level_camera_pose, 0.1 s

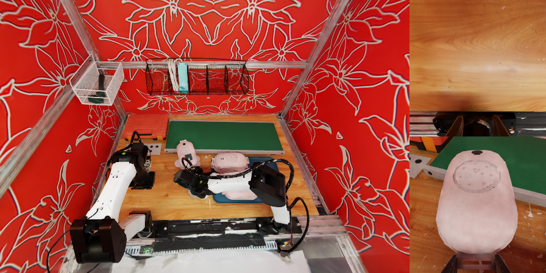R -57 776 411, -21 57 80, 96 -5 28, 36. L -248 735 295, 1 100 0, 100 -1 3, 31. Camera 856, 2 78 63, 100 -2 0
R486694353479557580596495528036 L438684324501600500600499503031

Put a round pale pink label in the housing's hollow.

R480685363480548586598502522024 L438684324501600500600499503030
